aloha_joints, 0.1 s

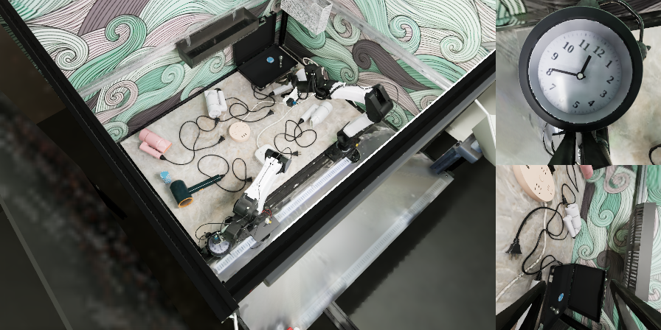R joints 7 73 43 3 -25 -100, 374 -190 200, 75 51 -41, 37 19 91, 89. L joints 109 36 31 -70 8 26, -15 422 84, 5 28 -96, 99 -15 0, 6. Camera -303 601 1401, 34 -30 -89, -64 -77 1
[1.899, 0.636, 0.539, -1.221, 0.135, 0.451, 0.07, 0.117, 1.277, 0.743, 0.052, -0.445, -1.738, 0.96]

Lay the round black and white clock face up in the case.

[1.900, 0.633, 0.548, -1.204, 0.137, 0.449, 0.00, 0.189, 1.241, 0.683, 0.120, -0.448, -1.712, 0.97]
